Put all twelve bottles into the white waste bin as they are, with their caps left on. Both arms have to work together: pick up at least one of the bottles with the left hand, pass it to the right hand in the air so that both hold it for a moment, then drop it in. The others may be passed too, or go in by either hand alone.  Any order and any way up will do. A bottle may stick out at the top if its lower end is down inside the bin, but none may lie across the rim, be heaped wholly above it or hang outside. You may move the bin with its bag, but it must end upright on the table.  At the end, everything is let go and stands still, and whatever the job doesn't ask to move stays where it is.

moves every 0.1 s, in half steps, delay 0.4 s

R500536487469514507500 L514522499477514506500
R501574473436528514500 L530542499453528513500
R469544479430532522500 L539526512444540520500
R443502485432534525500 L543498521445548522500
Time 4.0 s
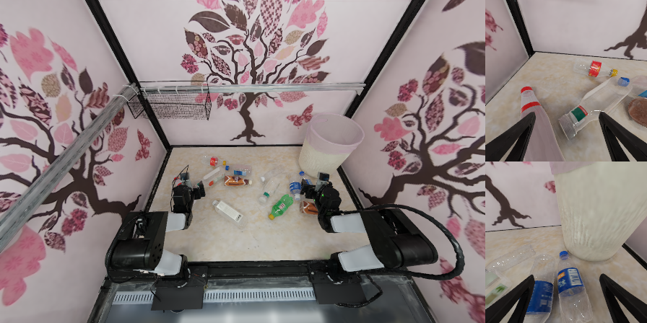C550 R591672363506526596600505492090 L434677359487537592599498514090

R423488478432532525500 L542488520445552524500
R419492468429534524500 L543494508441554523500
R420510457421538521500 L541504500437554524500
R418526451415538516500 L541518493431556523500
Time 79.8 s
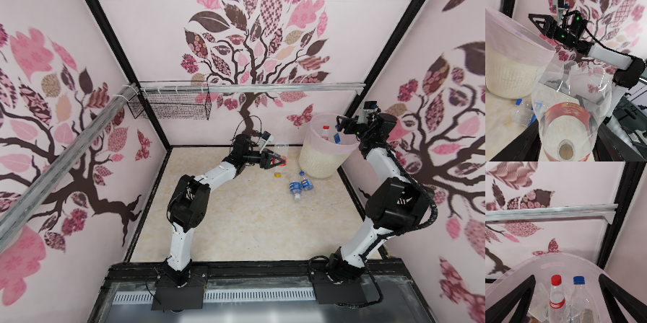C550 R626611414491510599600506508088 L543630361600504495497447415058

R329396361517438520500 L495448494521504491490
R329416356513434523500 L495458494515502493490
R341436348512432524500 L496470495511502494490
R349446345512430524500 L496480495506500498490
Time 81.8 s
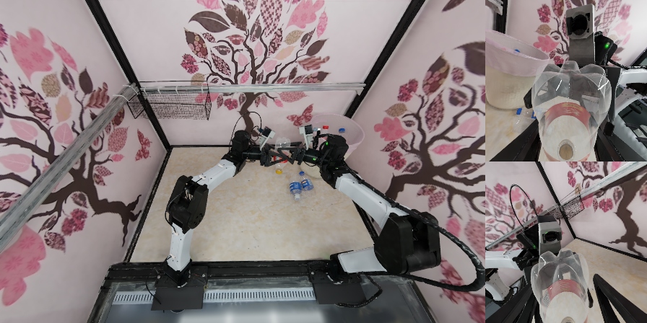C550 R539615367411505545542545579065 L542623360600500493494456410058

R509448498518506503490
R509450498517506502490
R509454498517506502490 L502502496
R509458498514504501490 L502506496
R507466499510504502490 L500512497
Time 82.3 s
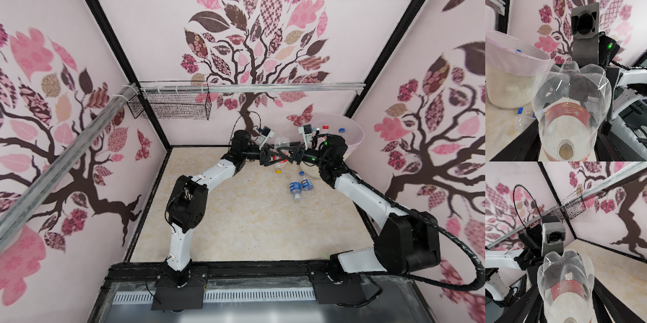C550 R538615367411505545542544579058 L542622360600500493494457410058

R506472501508502504490 L500518497494502502490
R506476501507502502490 L500520497493502504490
R506480501507502502490 L500524497493504504490
R506484501504502502490 L500526497491504505490
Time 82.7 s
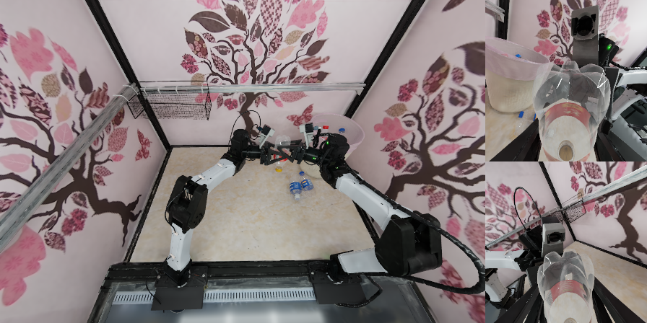C550 R539612367411503546543541580058 L542620360600498493493460409058

R504486502 L499530498489504506490
R504488502 L499532498491504508490
R504490502 L499534498491504508490
R504494502 L499536498491504508490
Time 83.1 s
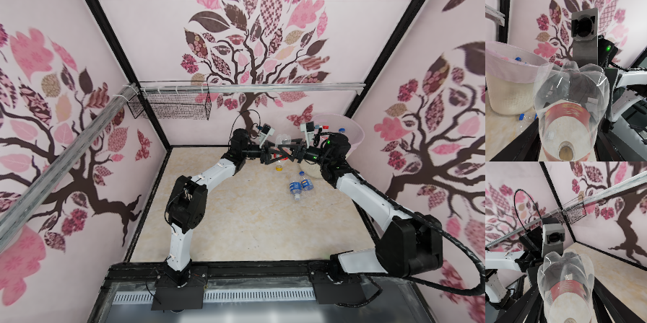C550 R539610367411502546543540581058 L542618360600497494493461408058

R504496502 L497538497488504507490
R504496502 L499540496488504507490
R504498502 L500540497489504509533
L497540497489504509533
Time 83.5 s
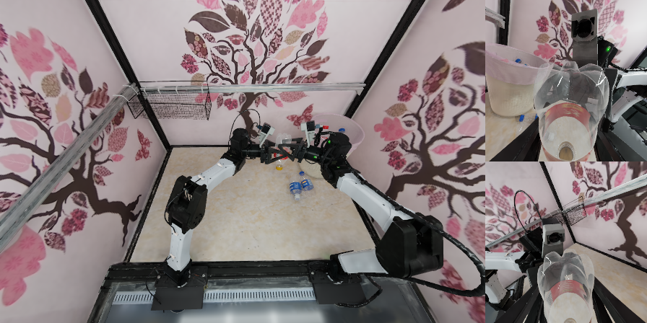C550 R539609367411502546543539581058 L542617360600496494493462408058

R515506496499502496490 L481552495486506509524
R507548484485494489490 L463552499488502507500
R535546502479502481490 L425560513485482510500
R563524520482514476490 L387558526486462511500
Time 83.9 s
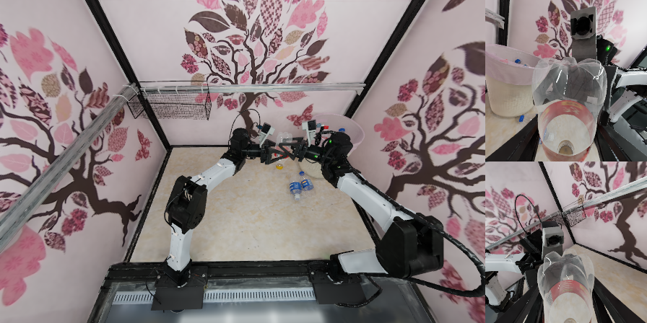C550 R541606368413498549545538581058 L542618360600497493492462408077

R582486536487522472490 L356528520493440516500
R584468542490526469490 L345500513501426520500
R583472554488528466490 L355488497506422526500
R583494572479528465490 L365494490505422532500
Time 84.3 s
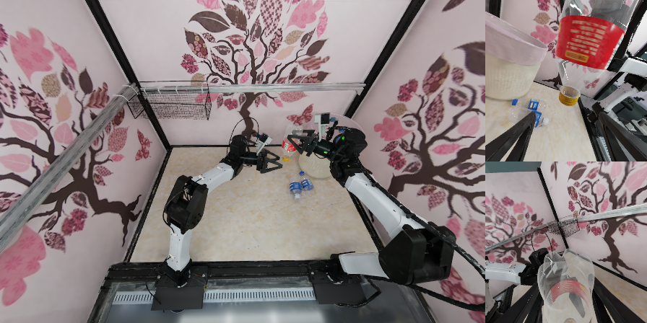C550 R549597369418495556552531580058 L537631357599503490493450414089

R584526596471530464490 L368514487499422537500
R587546609466532465490 L364534485493422542500
R595576629466534465490 L354540483490422544500
R603596644468534467490 L346540479491424546500
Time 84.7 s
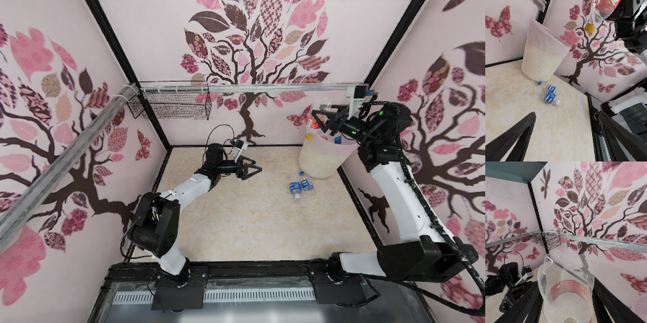C550 R566570373431491572571510570058 L513632353597513520524449418089

R608670665463532471490 L339538474491424546500
R609734683455530477490 L334540471490426547500
R585762653450522484490 L331540471490426547500
R562744620457514489490 L328538468488426546500
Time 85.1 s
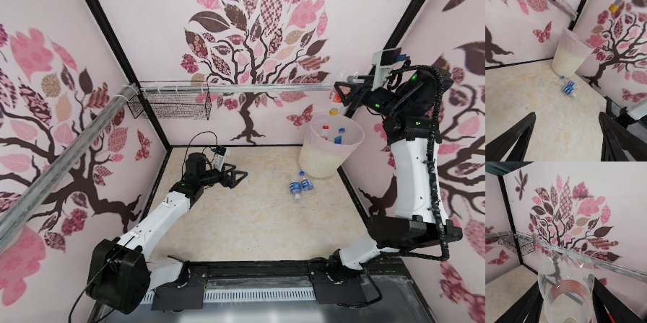C550 R584554385449493586586493550058 L495631346582528550557457431089

R528692572465504492490 L327538466487426544500
R506638545476498493490 L329534465489426543500
R487600529481492495532 L341530467488430539500
R479590522479488497532 L354526467490436535500
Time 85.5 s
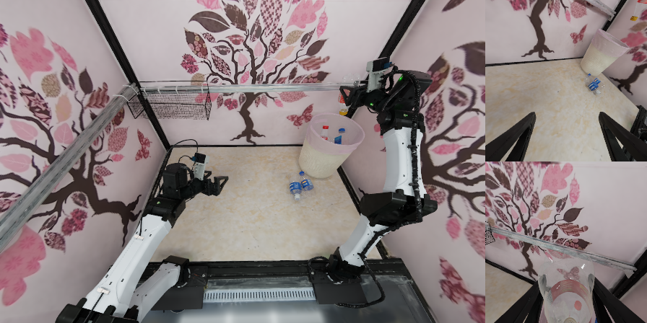C550 R603572406469505595594488532058 L473632340554541573584471454089

R476608502467492498524 L378520474490444529500
R476636486454494501500 L394516478492452525500
R472652448440500503500 L420512485494464518500
R464650413432502502500 L437508490496470514500
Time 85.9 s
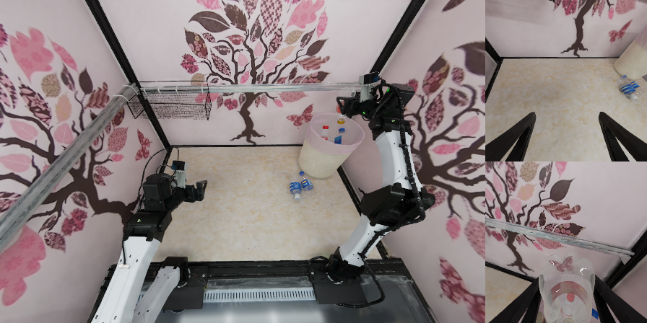C550 R609582411475509596596487526076 L451634334521549585598486484089

R454640369429502502500 L457504494498478510500
R446630343428502500500 L469502497499484508500
R441646334425500500500 L473500499499486506500
R440662339420498501500 L476500499499488506500
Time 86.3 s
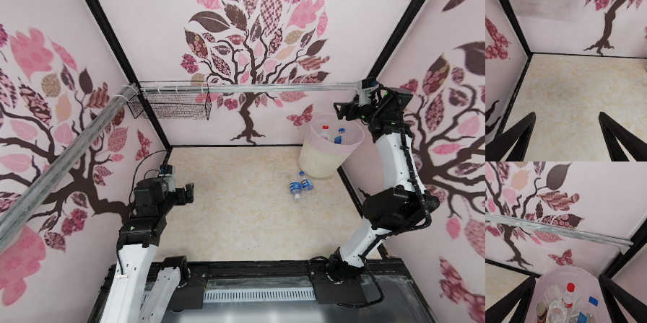C550 R610589407480517596597489522087 L438636331500552585600495503089

R441698359417496503500 L476500499499488506500
R444722375414494506500 L477500501499488506500
R446742397414492509500 L480498501501490504500
R449742410417490509500 L487498500500492503500
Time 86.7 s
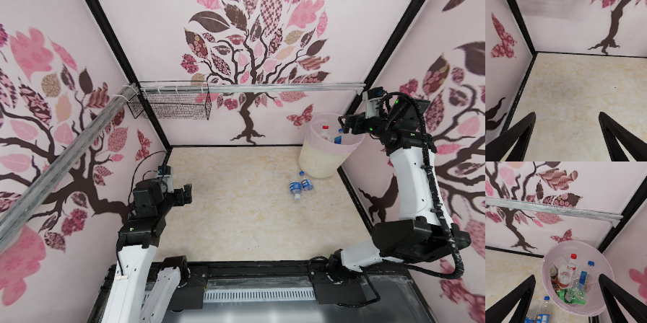C550 R607591383490533594599491514087 L437636330497553585600497505089

R450742427421488511500 L493498501
R454738434423488514500
R453734443427488516500
R454730450429488517500 L503498503
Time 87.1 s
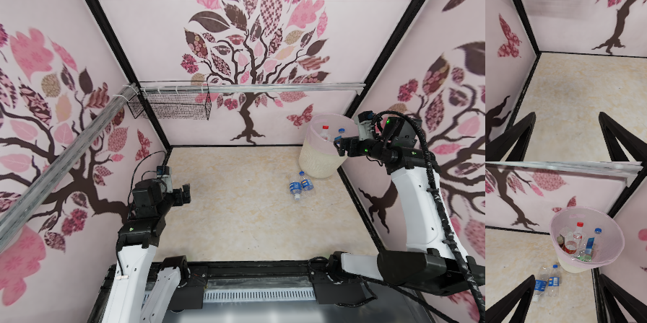C550 R604611367494555583599495511087 L434636330493553584600499509089

R453720458432488517488 L504496502
R454712460433488516488 L503496500
R454686457440488515492 L501496502
R453664453445488515500
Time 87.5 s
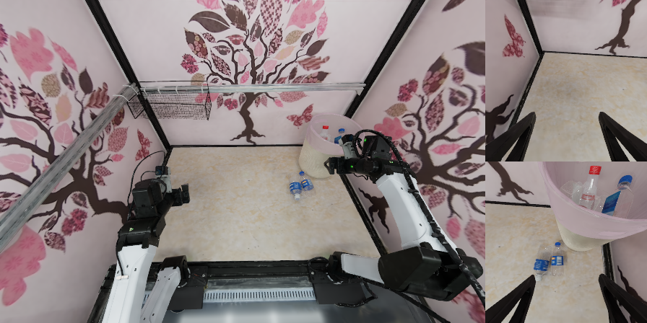C550 R602637361494574567600500509087 L433636330490553584599500511089

R455638449450486515500 L501496502
R456622446452486514500 L503496500
R457602442457486514500 L503496500
R456588440460486515500 L501496502
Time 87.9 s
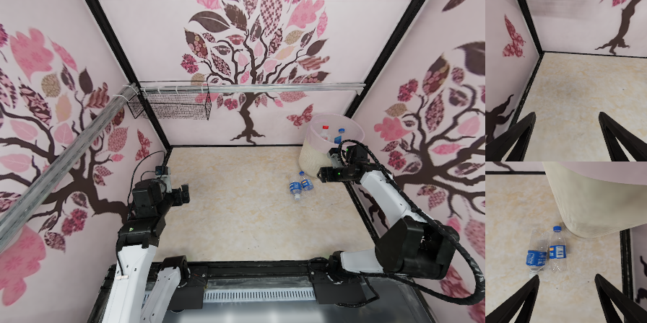C550 R601659362492585552600505507077 L433636330490553584599500511089

R455580436462486513500
R455578436462486513500
R455578436462484513500 L501496502
R455578436462484513500 L500496500
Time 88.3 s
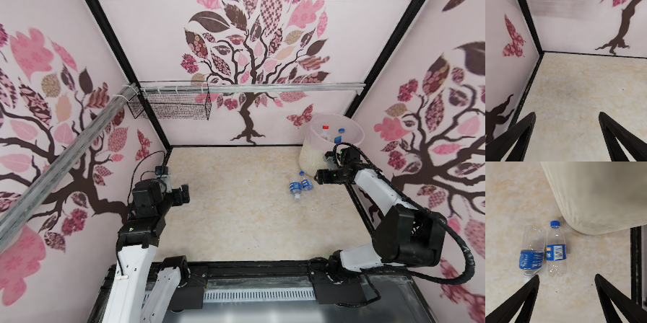C550 R601667363492587548600506506077 L433636330490553584599500512089

R460570439465486514500
R471546449472490510500
R481520464482492507500
R489506478490496503500
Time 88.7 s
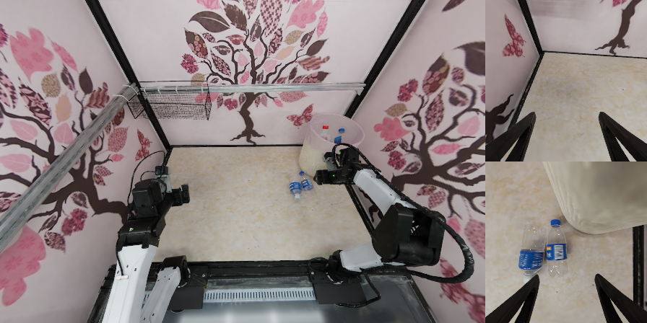C550 R600669362491589545600507507077 L433636330490553584599500512089

R496504485494498502500
R499502493
hold
hold
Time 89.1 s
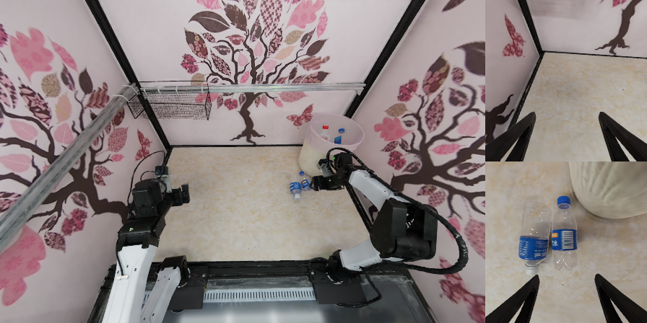C550 R596676356485593534599513510077 L433636330490553584599500512089

hold
hold
R499520521507502499500
R496540542513506497500
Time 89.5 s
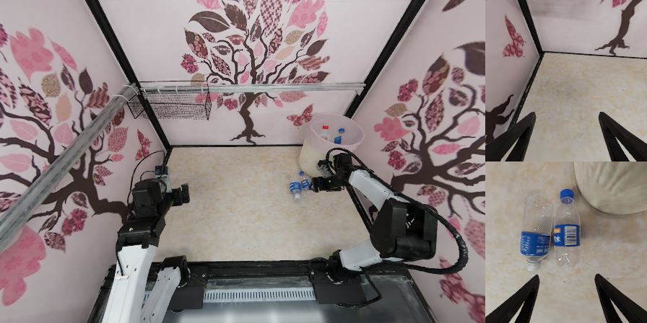C550 R595677355483593532598514511077 L433636330490553584599500512089

R491568546510504500500
R488582546507504499500
R492574538504504499500
R494562534503504497500
R496542527505504496500
R500532518503504497500
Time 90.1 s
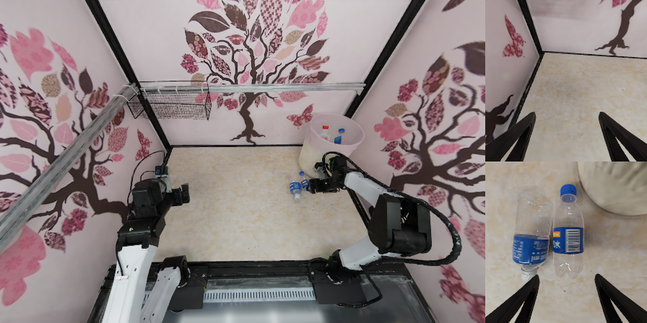C550 R593685357483593532598514512077 L433636330490553584599500512089

R503518513503504497460
R506510513503504497460
R505504512503504497478
R505504509503504497481
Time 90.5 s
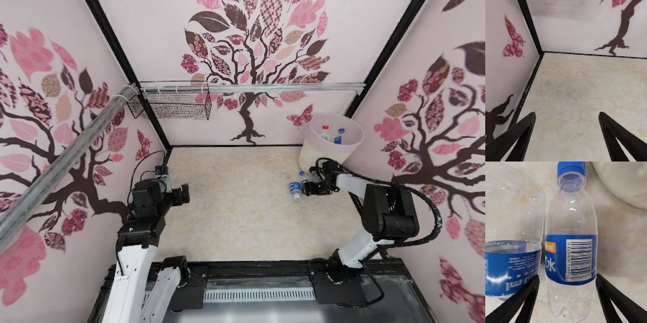C550 R591695359482594530598515512077 L433636330490553584599500511089

R505504509503504497482
R505504509503504497482
R505502509
R504502505
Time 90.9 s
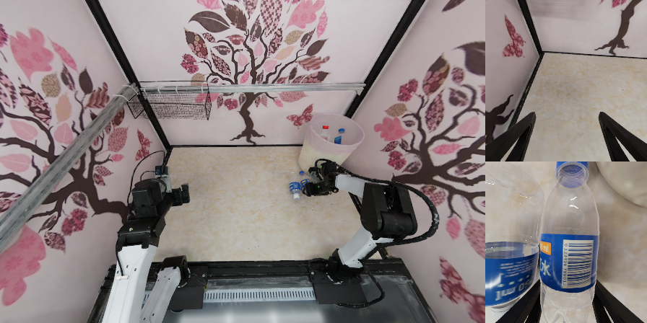C550 R591697359482594530598515512056 L433636330490553584599500511089

R503502503
hold
hold
hold
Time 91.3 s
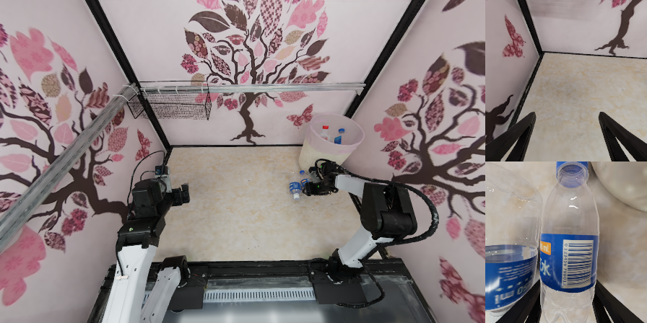C550 R592697360483593532598515511056 L433636330490553584599500511089

R497476484493498498490
R496452470487498497490
R488402460502494496490
R483354460518490493490
R476306468543488493490
R475294469553488492490
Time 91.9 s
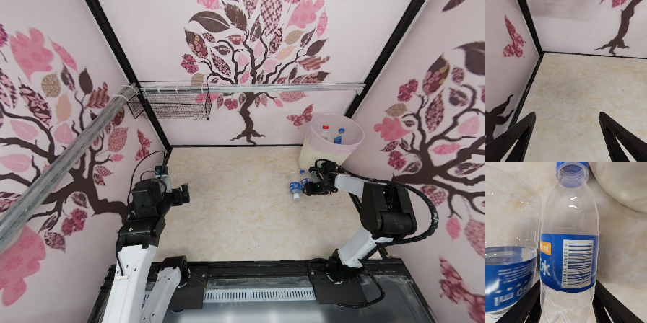C550 R592697360484594531598514510056 L433636330490553584599500511089

R484294474557494494490
R494296484556500495490
R512292505558510499490
R523280525561516502490
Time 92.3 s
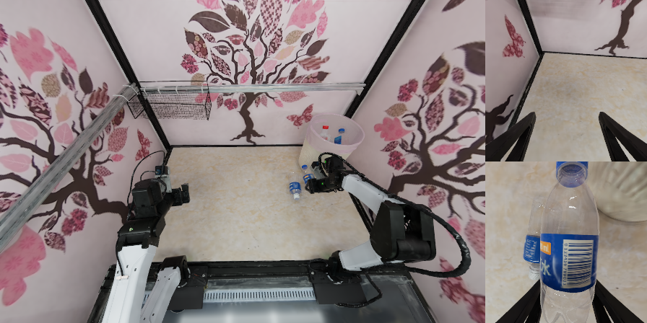C550 R589675356486590541598509515056 L433636330490553584599500511089

R540284539561524504490
R552290551558528507490
R570304567557534510490
R578314586557534510490
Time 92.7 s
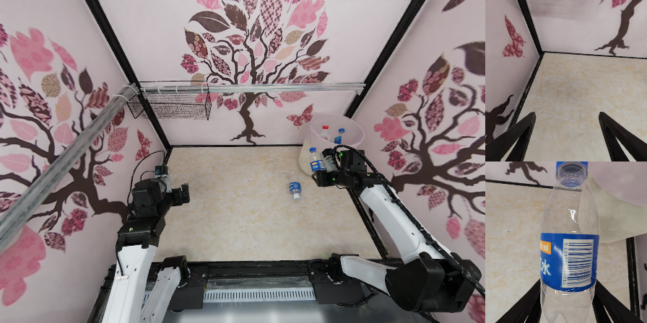C550 R587644355487574566599502517056 L433636330490553584599500511089

R588336607560536510490
R595346619562536509490
R601374629566534508490
R605390634569532505490
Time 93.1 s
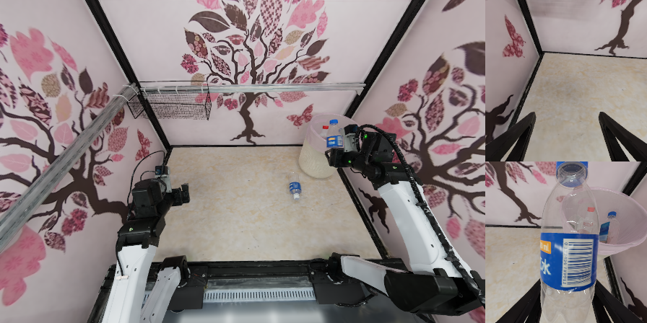C550 R595615364496554584600502504056 L433636330490553584599500511089

R596442626561528502490
R586476613552524501490
R560490580538516499490
R544500554527512498490
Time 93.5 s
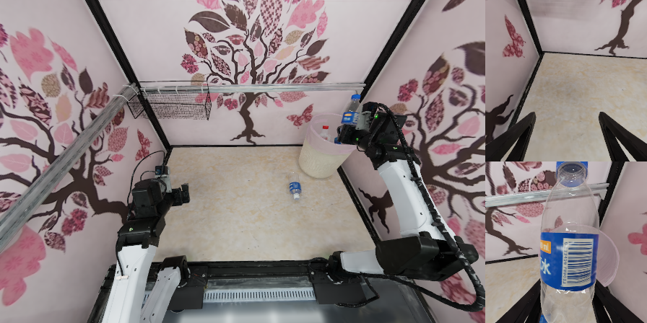C550 R610603384510536593599507487056 L433636330490553584599500511089

R528476524522508498534
R518454509522504498534
R509466477503506497526
R503490451483508498500
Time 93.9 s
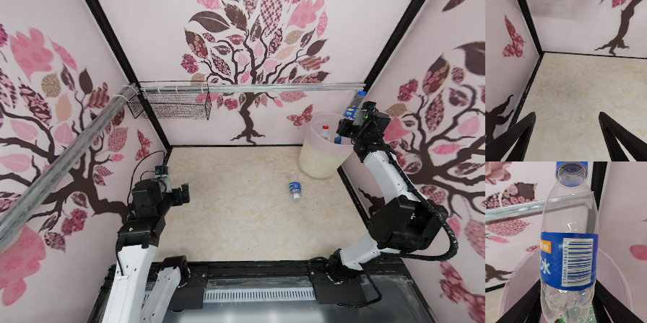C550 R621610402519524595597512477056 L433636330490553584599500511089

R485496406463508499500
R468482366452508498500
R441460334451504497500
R419452320452498495500
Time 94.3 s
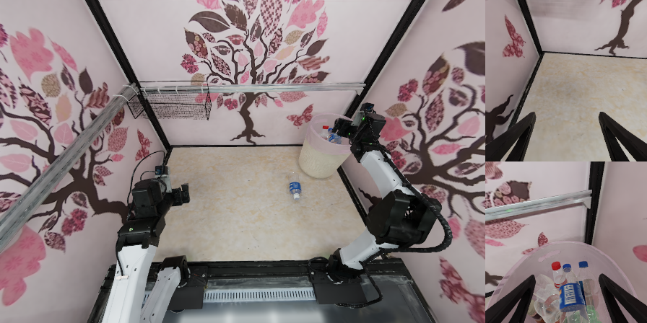C550 R623613404521524595596512475088 L433636330490553584599500511089

R408494338450492499500
R408544360447488502500
R413596398444488505500
R418626422444488507500
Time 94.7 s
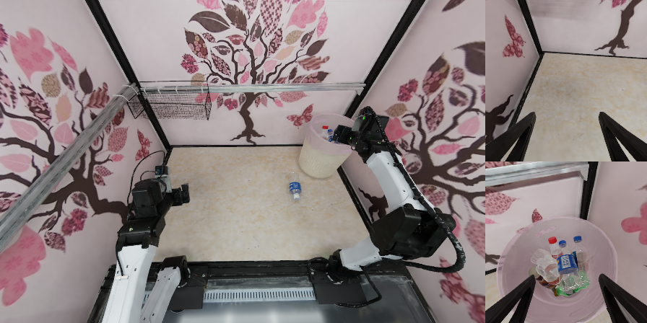C550 R617615388523547585595507470088 L433636330490553584599500511089

R425642443445488509500
R430642459448488509500
R431644479449490511500
R429646489449488511500
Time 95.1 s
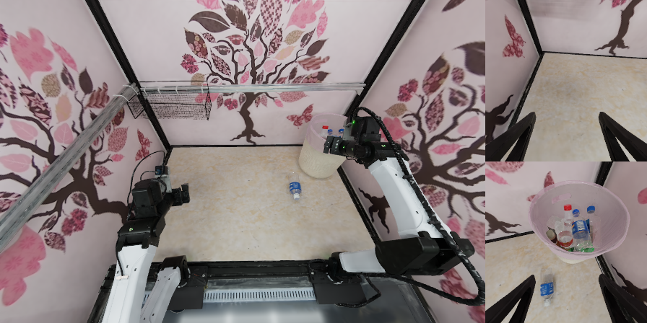C550 R600622371515567573598501479088 L433636330490553584599500511089

R432636493452490511500
R438628497454490510500
R448606496461492509500
R456586500467494507500
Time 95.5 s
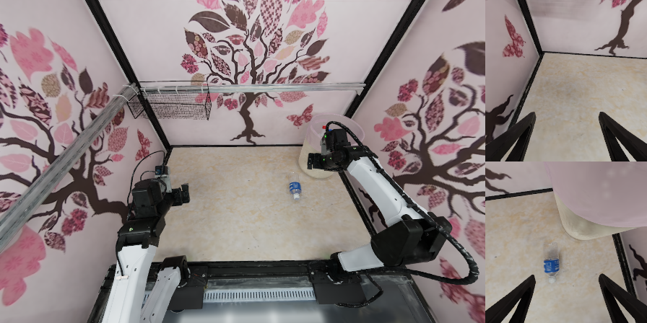C550 R588647366509586550599498486088 L433636330490553584599500511089

R467552504477496506500
R475530505487496506500
R486506501494498505500
R490494498
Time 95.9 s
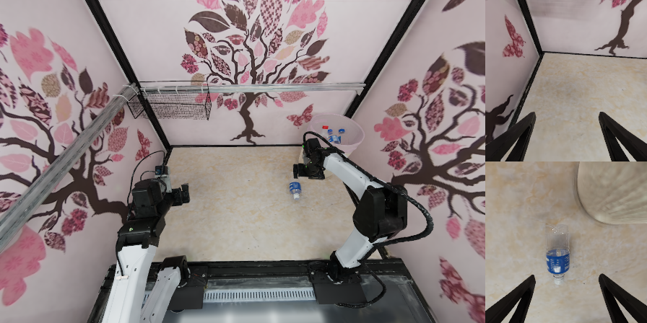C550 R578671366505597525600497492088 L433636330490553584599500511089

R494486499
R494486499
R494486499
R494484499
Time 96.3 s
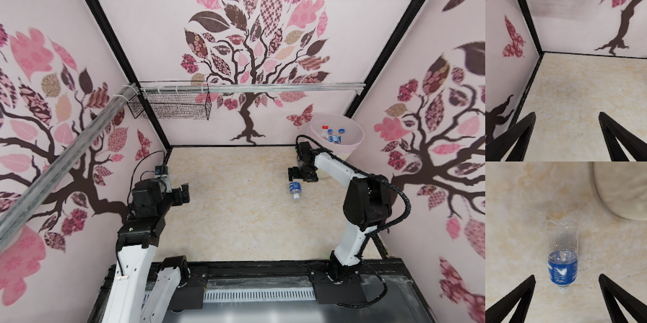C550 R575679367504598517600497493088 L433636330490553584599500511089

R496486501
R497488500
R499492498
R500496497
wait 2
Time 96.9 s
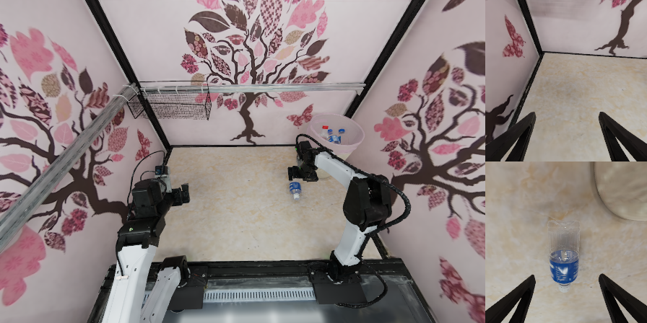C550 R575678367503598517600498494088 L433636330490553584599500511089

hold
hold
hold
hold
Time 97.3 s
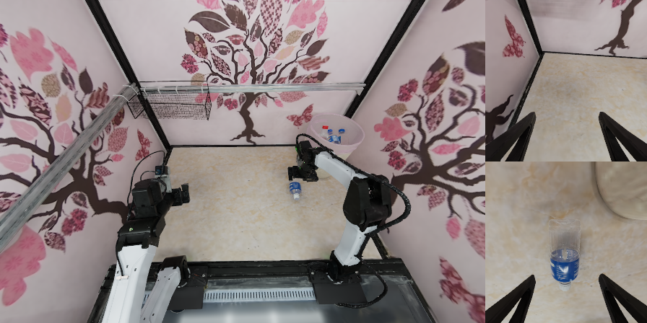C550 R575678367502599516600499494088 L433636330490553584599500511089

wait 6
R496522514504500502500
R492548528510502502500
R493578526507502502500
R496604517500502500500
R498606510494502499500
R499604506492502499500
R500588500492502499500
R502576496492500499500
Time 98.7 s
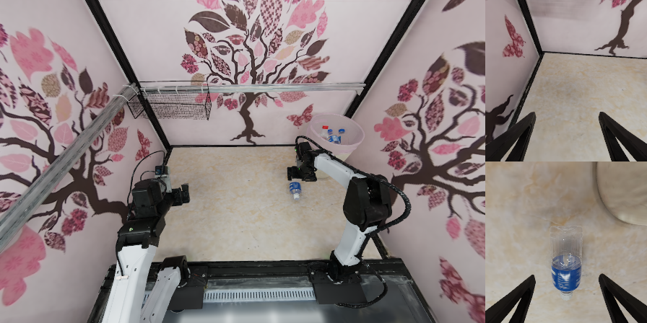C550 R574682369501598521600500493088 L433636330490553584599500511089

R502556493493500498500
R502538493493500498500
R501532492493500498460
R501530492492500499460
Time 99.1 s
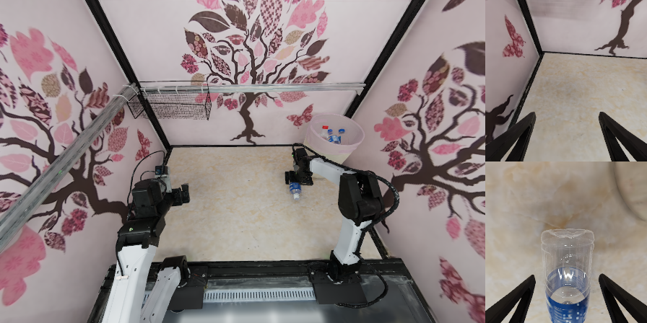C550 R574692370502598519600500493088 L433636330490553584599500511089

R502532490492500499470
R502530490492500499483
R501530492493500498483
R501530492493500498483
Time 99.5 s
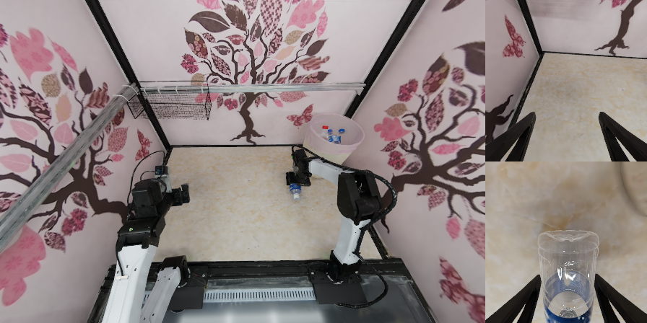C550 R574694370502598519600500493066 L433636330490553584599500511089

R501530492493500498490
R504530492493500498490
R504528492493500498490
R502528490492500499490
R501528492492500499490
R501528492493500498490
R501528492493500498490
R502528490493500498490
R506498485490500498490
R506468479488498495490
R500414490502496496490
R494362505519492498490
R488316520540490498490
R486280530554486500490
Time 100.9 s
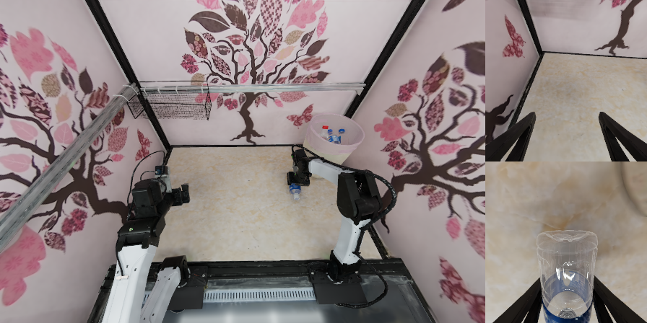C550 R574694370502598518600500493059 L433636330490553584599500511089

R492270535561486499490
R501278533560488497490
R511290532557490497490
R515292531556492495490
